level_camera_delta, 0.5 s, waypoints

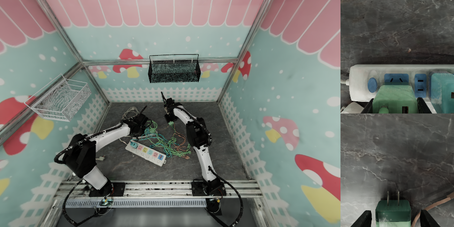R -2 756 551, -15 95 28, 88 0 47, 53. L -232 730 405, -11 92 37, 98 5 18, 40. Camera 795, 0 77 63, 100 0 0

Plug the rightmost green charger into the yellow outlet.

R500517500498500498499 L495522484492500502460
